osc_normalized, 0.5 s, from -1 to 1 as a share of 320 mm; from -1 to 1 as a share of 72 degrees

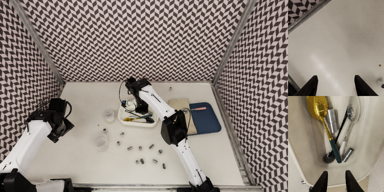R 417 -45 101, 13 -8 -99, 99 -9 13, 28. L 252 364 153, 22 32 -92, 80 -60 -1, 58. Camera -111 -60 877, 64 1 -77, 0 -100 -1

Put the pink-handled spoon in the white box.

[0.083, -0.415, -0.003, -0.002, 0.075, 0.078, 0.37, 0.000, 0.000, 0.000, 0.000, 0.000, 0.000, -0.31]
